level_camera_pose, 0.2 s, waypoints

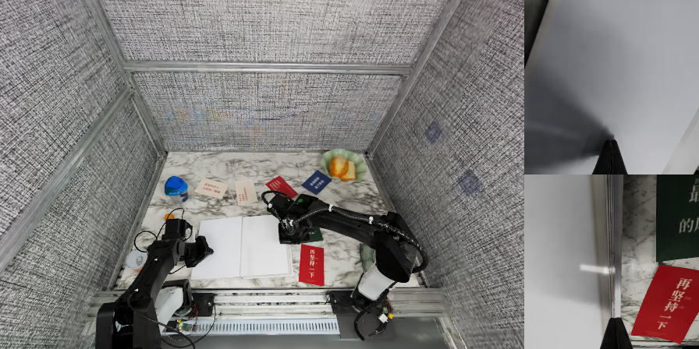R 119 784 332, -1 100 2, 100 1 1, 0. L -187 838 312, 49 82 30, 70 -58 42, 0. Camera 868, 1 77 64, 100 -2 0
R530696333499600502600501501000 L453709328549582530570442542000

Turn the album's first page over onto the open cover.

R532698332504600500600496502000 L453711326548584527571445544000
